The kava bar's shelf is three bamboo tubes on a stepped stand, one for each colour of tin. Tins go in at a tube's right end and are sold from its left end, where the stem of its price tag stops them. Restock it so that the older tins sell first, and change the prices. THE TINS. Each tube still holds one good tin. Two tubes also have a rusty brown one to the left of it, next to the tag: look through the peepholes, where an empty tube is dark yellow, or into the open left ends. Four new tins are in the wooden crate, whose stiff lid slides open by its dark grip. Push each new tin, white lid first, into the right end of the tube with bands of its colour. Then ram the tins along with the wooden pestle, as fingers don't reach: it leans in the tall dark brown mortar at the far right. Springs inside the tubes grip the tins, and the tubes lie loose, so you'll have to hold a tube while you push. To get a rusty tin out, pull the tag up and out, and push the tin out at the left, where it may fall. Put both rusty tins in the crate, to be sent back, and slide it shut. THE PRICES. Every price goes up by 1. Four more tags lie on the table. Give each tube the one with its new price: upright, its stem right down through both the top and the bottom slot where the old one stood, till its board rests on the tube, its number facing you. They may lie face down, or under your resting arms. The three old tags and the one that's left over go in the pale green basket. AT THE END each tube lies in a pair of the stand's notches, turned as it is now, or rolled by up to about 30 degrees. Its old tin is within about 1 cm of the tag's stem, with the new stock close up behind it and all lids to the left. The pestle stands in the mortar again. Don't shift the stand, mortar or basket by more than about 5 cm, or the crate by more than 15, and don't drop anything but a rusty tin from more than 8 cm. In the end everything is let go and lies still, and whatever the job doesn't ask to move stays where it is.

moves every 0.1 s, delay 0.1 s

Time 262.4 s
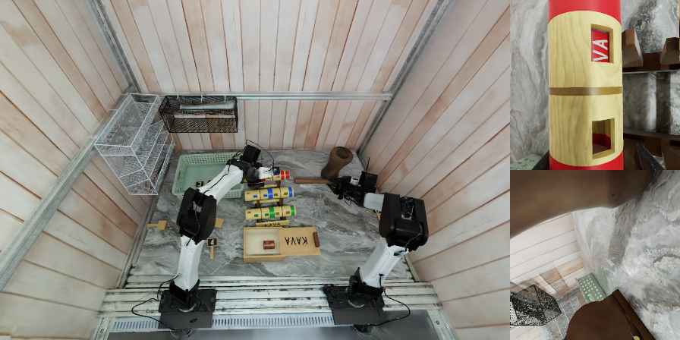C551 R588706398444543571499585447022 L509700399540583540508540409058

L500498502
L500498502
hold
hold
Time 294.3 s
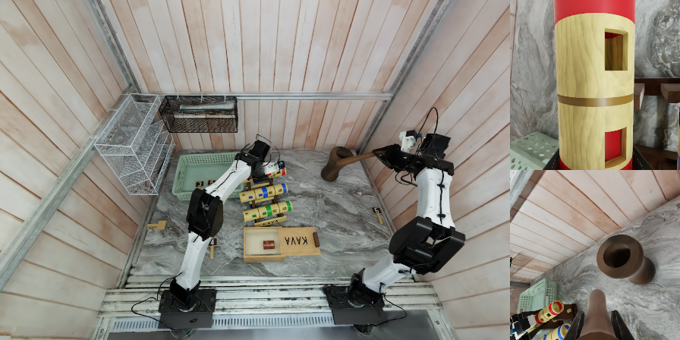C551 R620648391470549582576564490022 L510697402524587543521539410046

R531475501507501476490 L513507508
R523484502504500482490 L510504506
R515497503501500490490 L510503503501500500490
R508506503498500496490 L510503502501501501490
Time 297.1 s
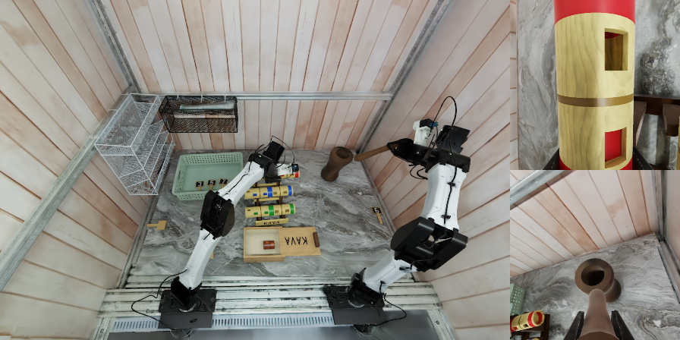C551 R629640391483549585590543493022 L525697402530585544508544410046

L496508498497499500490
L496508498497499500490
L496508498497499500490
L496508498497499500490
L496508498497499500490
L496508498497499500490
L496508498497499500490
R495501513501497500490 L494504502497498500490
R491502526501495500490 L493500506498498500490
R490505537501493500490 L490498508497498500490
R487511543500491500490 L485497509497498501490
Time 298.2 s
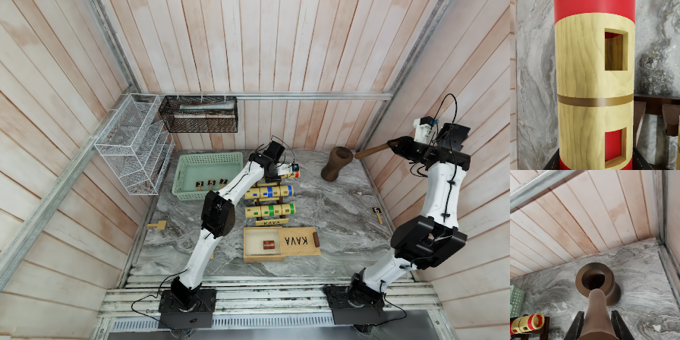C551 R629639394482548586590542495022 L526697402530585543508542410046

R487517540498492501490 L477498507497498500490
R488518535498493501490 L470499506497497501490
R489521526496494502490 L464500505495496501490
R489525520495495503490 L458499501492495502490
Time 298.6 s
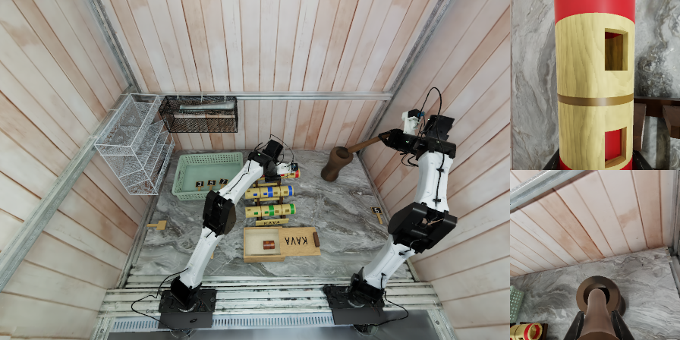C551 R627643408476548585591542502022 L526699404534585539506539408046

R490528516494495504490 L456501499492495504490
R490530514494496504490 L456505498491495505490
R490530514494496504490 L456505499493494506490
R489529514494496504490 L456506499493493507490
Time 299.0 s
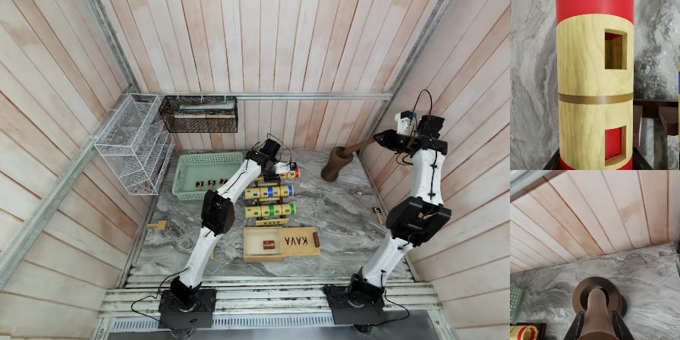C551 R626648411474551582590544502022 L526698403538585536505537407046

R487529511496496503490 L456506500494492509490
R486529508498497502490 L456506500494492509490
R485529505 L456506500494491510490
R484525503502499500490 L456506500494492510490
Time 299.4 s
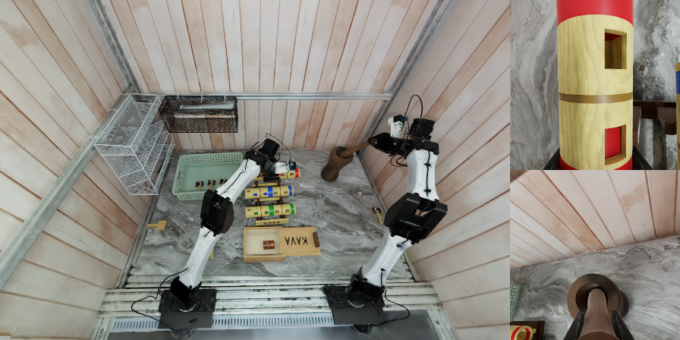C551 R625658414471554579589546501022 L526698403540585535505536407046

R485512503506500498490 L457507500494491510490
R489503503509502496490 L462506499495492510490
R495495504509503496490 L472503498497494509490
R496497505508503497490 L483502498499496508490
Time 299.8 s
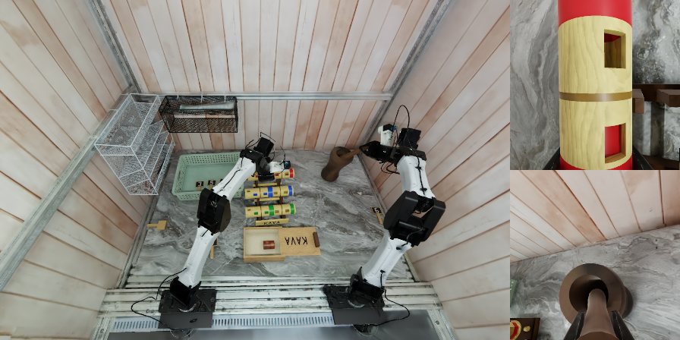C551 R620667414470553579589546503022 L519699403537587532508531405046

R496499505507503497490 L488502499500497506490
R494502503506502498490 L490502500501498506490
R494501502504502498490 L492502501501498505490
R495500500503502499490 L495503501501499504490
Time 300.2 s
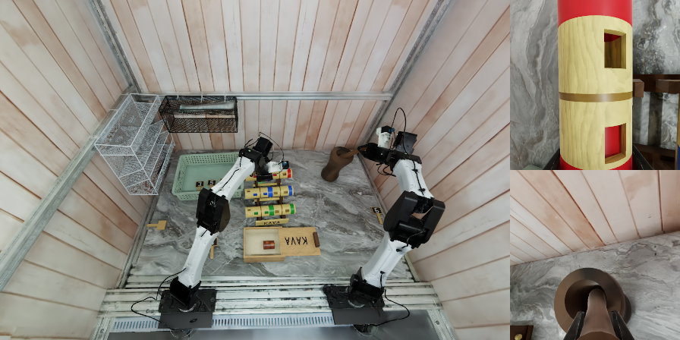C551 R620669416472550582590544504022 L517698403534589532509531405046

R494499498503502499490 L497503501
R493501495 L498503501
R493502494 L498503502
R494501496 L498503501
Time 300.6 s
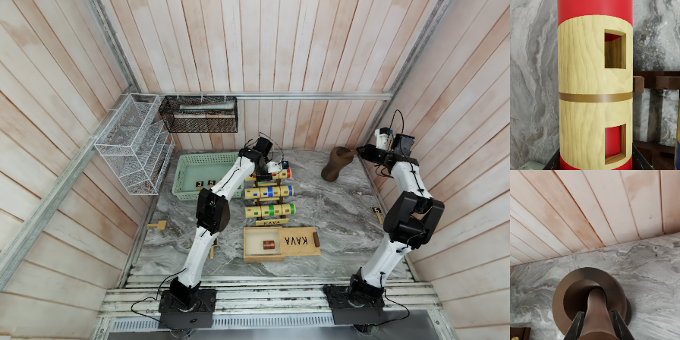C551 R619670416472549583590543505022 L516698403532589533509531405046

R496499497 L498503501
R496498497 L499503501
R496498497 L499503501
R496498497 L499503501
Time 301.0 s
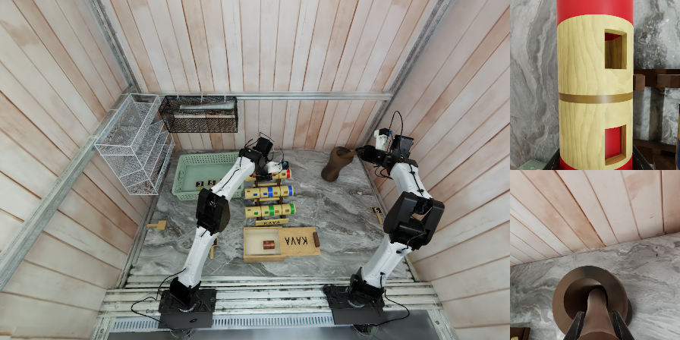C551 R619671415472548583590543505022 L516698403531589533509532406046

R496498497 L499502501
R497498498 L500502500
R498498499 L500502500
R498498500 L500502500
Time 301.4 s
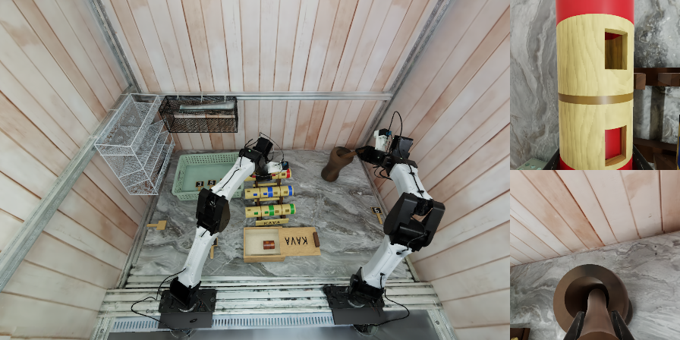C551 R618671415474549583590543503022 L516699403531589533509532406046

R499498500 L501502500
R499498500 L501502500
hold
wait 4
R499500500500500500523 L501501500499500499514
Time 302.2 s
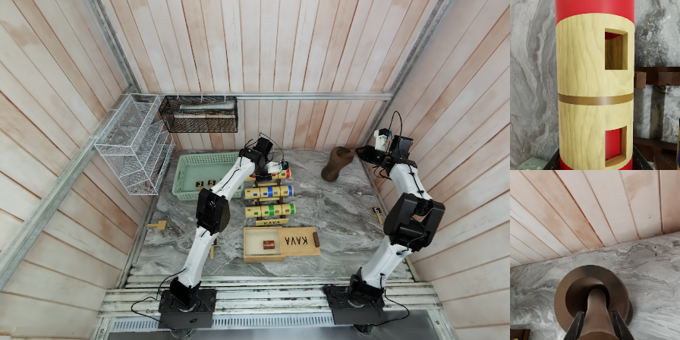C551 R618670415474548584590543503022 L516699403530589533509532406046

R499500500500500500523 L501501500499500499514
R499501500500500500516 L504500500499501497510
R500505499 L515497500501503493500
R500508499 L521494499501505492500
